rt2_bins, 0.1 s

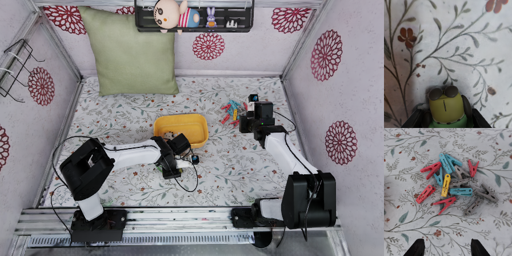R 370 -285 137, 68 5 -73, 6 -100 -1, 46. L 194 26 15, 2 -14 -99, -99 -13 0, 47. Camera -108 -36 890, 51 -2 -86, -1 -100 1

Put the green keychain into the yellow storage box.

0 128 128 128 128 128 128 121 126 131 143 132 130 128 249
